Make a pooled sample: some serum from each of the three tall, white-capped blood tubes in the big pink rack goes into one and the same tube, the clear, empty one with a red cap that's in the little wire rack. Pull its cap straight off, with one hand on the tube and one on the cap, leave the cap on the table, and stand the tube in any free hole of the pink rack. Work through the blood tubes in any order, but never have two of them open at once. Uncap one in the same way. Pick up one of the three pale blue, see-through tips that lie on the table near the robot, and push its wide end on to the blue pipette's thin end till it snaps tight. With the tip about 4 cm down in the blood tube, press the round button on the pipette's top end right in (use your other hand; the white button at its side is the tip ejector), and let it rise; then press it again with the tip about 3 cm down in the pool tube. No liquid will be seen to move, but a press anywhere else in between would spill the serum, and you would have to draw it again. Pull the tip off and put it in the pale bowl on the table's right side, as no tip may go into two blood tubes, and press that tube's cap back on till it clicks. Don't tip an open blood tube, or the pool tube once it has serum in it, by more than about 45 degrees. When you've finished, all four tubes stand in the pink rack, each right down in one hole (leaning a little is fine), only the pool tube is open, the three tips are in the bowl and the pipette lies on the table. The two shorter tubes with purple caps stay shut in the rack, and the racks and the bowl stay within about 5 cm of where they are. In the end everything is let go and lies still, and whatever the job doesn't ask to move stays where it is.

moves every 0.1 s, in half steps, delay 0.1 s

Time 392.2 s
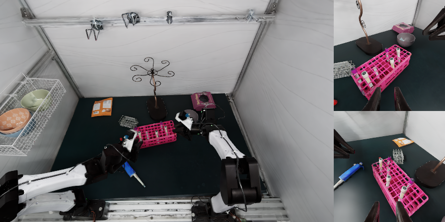C549 R505670365412538529530498595026 L465674354547533582587501450023

hold
hold
hold
hold
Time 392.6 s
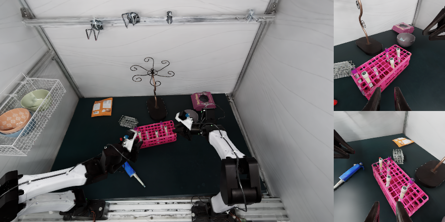C549 R505670365412538529531499595026 L465674354547533582587501450023

hold
hold
hold
hold
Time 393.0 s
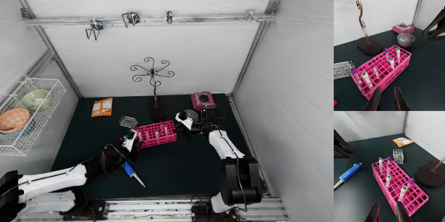C549 R505670365412538529531499595026 L465674354547532582587501450023

done
